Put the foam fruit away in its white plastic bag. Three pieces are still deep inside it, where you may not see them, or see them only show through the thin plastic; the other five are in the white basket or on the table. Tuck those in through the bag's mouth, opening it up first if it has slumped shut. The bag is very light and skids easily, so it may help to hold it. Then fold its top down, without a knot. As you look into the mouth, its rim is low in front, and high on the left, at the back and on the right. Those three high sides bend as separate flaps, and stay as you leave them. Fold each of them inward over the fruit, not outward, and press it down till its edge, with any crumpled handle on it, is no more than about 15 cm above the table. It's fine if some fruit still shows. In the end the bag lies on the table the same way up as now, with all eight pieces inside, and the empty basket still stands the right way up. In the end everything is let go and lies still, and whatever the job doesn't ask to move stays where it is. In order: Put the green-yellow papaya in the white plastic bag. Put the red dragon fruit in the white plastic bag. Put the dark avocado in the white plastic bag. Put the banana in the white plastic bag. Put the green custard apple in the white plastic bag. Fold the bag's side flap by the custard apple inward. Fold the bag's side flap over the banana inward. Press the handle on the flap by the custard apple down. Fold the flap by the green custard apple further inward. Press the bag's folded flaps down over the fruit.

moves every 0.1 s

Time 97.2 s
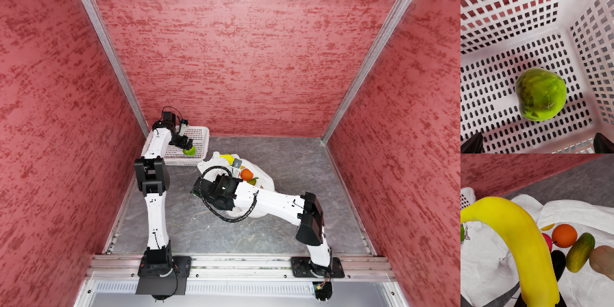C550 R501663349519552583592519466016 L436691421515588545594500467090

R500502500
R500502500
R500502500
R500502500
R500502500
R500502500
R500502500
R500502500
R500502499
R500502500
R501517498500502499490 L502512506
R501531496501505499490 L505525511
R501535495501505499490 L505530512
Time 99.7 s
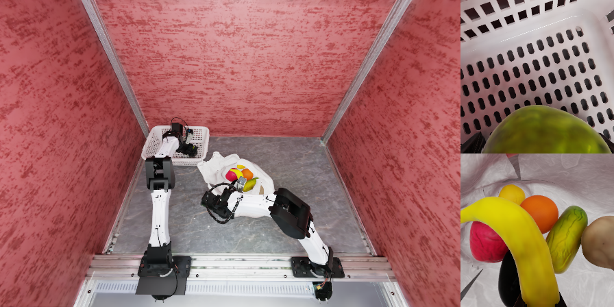C550 R510699354534551579587516453016 L439716429517588544594498467090

R511510530503499500490 L501497503501500501460
R506504525503499501490 L501497502501500501460
R501499517503498501490 L501498501500500501460
R497495510503498501533 L501500499500500501460
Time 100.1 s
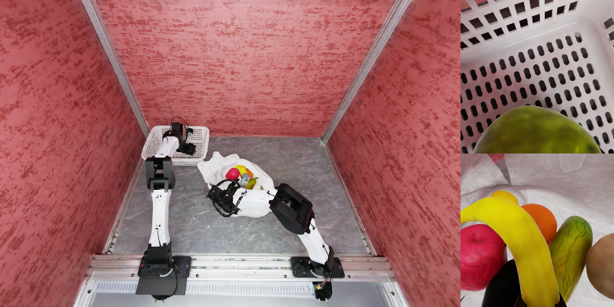C550 R515703362535550579586515452019 L439715430517588545594499467065

R496495506502498500533 L500500499500500501460
R497494504502499500525
R498494504
R499494503
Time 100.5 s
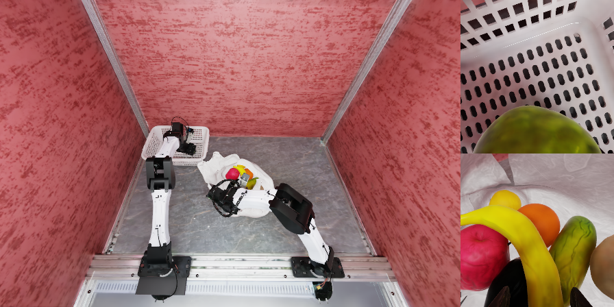C550 R514703362534550579587516453047 L440715430516588545594500467065

R499494503
R499494503 L498486494
R499494503 L496471490
R499495502 L495455487
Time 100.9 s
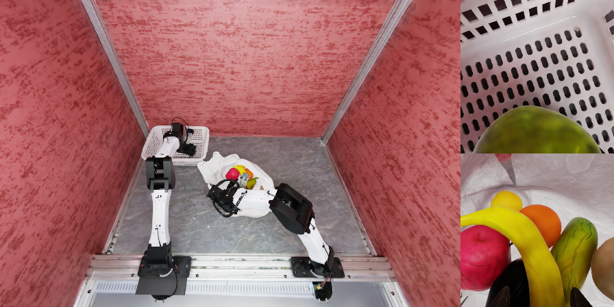C550 R514703363534549580587515453047 L440715428516588544594499467065

R499495502 L495455488
R499496501 L495447488
R499496501 L495446486
R499497501 L493445481
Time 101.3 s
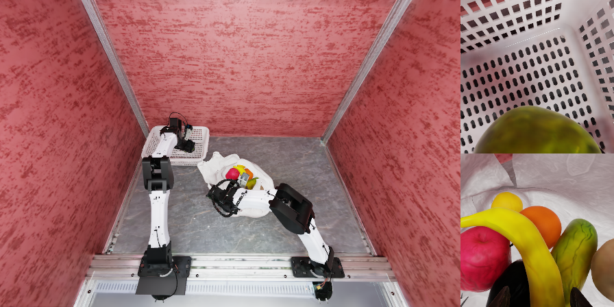C550 R514703363534549580587515453047 L440705426516588545594500467065

R499497501 L493455485
R494485488499497501500 L492445481
R489472476499494501500 L490435477
R486463469498492501500 L494435468503504499490
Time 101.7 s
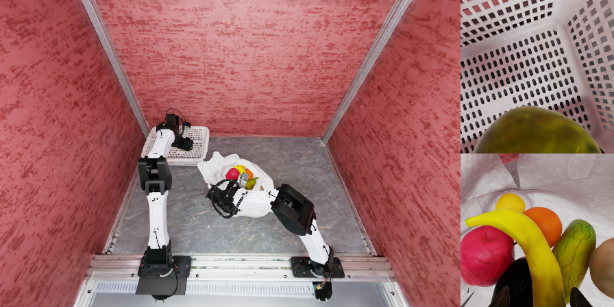C550 R513699360532549581588516456047 L438694420516589542594499467065

R484460465498491501500 L497437462505508498490
R489469471497493500500 L500452462505509498490
R495476474496494499460 L505469459504512497490
R499479475495495499460 L508482459504513496490
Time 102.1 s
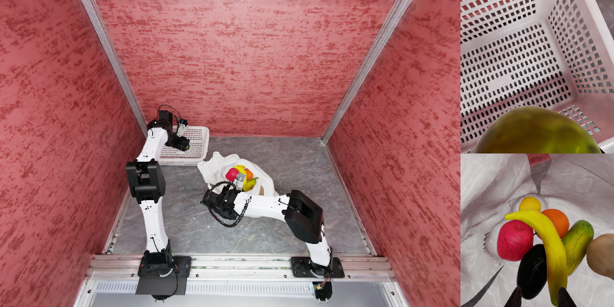C550 R508688352525549584592516464016 L439682408519588543592499461065

R498478473495494499473 L510486457504515495490
R498483479496496501500 L507482473506511496490
R500484478495496501500 L508477476509512496490
R503485477494495500500 L509477472510513496490
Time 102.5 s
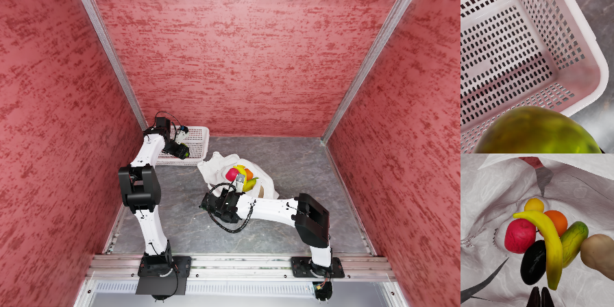C550 R507681346521549584594515468000 L441682396526588540587496452065

R504482472494494500500 L511481461508514495490
R503487477495495500500 L508480472508511496490
R508489476494495499500 L509479474508512496490
R513492475493494498500 L510481470508513495490
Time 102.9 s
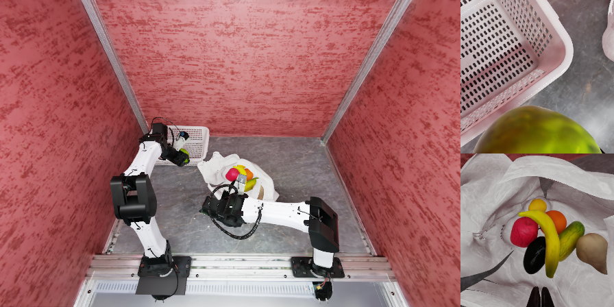C550 R507674341516551585595515473000 L443680386532586540582496443065

R517490470492493497500 L511485459506515495490
R515494475493494497500 L509484469506512495490
R516495475492494496500 L510483469507512495490
R519499474492493494500 L512486465506513495490
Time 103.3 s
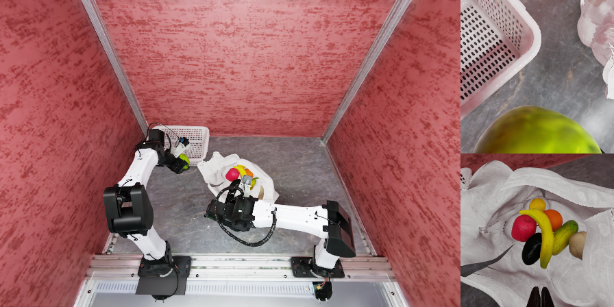C550 R511668334511553584596515478000 L445678376538583540576496435065

R523499470491492493500 L513488455505514495490
R518500475492493495500 L510486467505512495490
R520500476492494495500 L513486466504512495490
R523504476492493494500 L515489462504514494490
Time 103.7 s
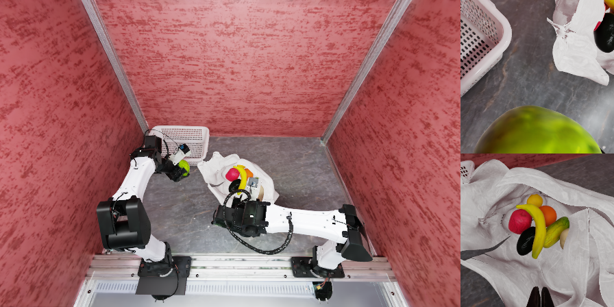C550 R516664328507555583598513483000 L448677366544581539569497427065

R527505472492492493500 L518492454502515494490
R531505471492491493500 L524491453503516493490
R533506472492491494500 L529491456504516493490
R532509474491492493500 L532493460503516493490
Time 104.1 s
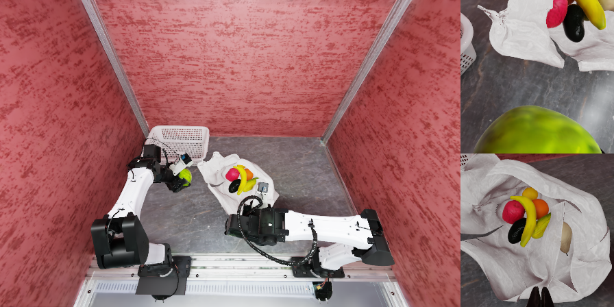C550 R524662320501558581599510491000 L453676353550579535559498420065

R532512475491492493500 L538495464503516493490
R532515476491491493500 L542495468503516493490
R533517477492491493500 L542496471503515493490
R525515482493493493500 L531494481503511494490
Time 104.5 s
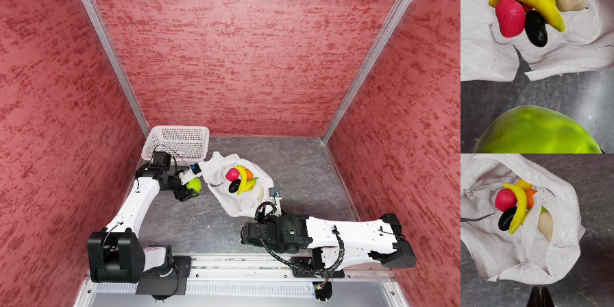C550 R532663315497561579600508498000 L463677345557578528547498412065

R521514485493495494500 L526494486502508494490
R518515487494495494500 L523494489502506494490
R519517487494495494500 L524495487501506494490
R518514487494495494500 L521494488501506494490
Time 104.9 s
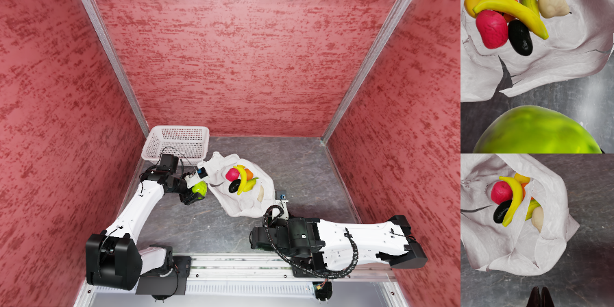C550 R538664312494563577600506502000 L470677341560576525539499408065

R515513488494496495500 L518494490501505494490
R512514489495497495500 L516494492501504494490
R512514490495497494500 L515494491501504495490
R512514491495497495500 L514493492501504495490
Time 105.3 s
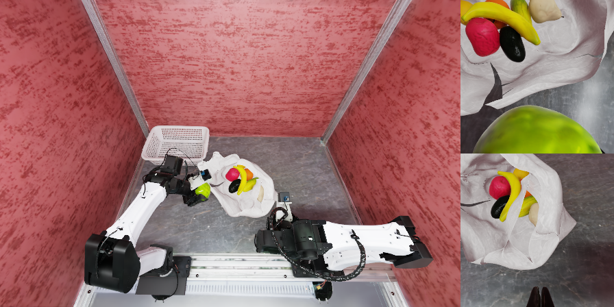C550 R541664310493564577600505505000 L474678339562575523536499407065

R512513491495498495500 L513493492501503495490
R512513491495498496500 L512494492501503495490
R509512492495498495500 L510494492500503495490
R507512493495499496500 L507494494500502496490
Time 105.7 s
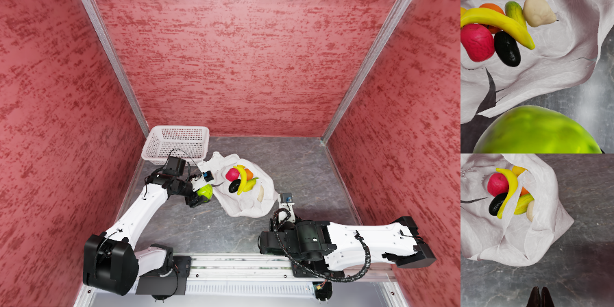C550 R543665309493565576600504506000 L476678338563575522534499406065

R505512494496499496500 L505493495500502496490
R505512494496499496500 L505493495500502496490
R505511494496499496500 L505493495500502496490
R505511494496499496500 L505493495500502496490
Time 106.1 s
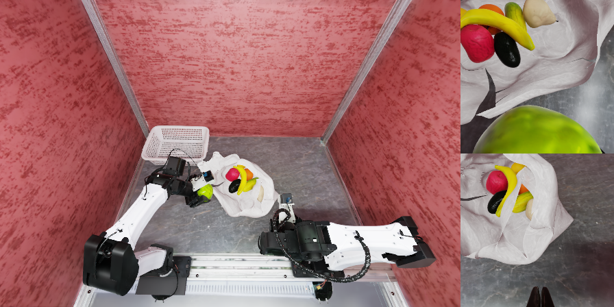C550 R543666309493566575600503507000 L477678338563574522534499406065

R504509496497499497500 L504494496500501496490
R503506497 L504496496500501497490
R501503498 L502498497
hold
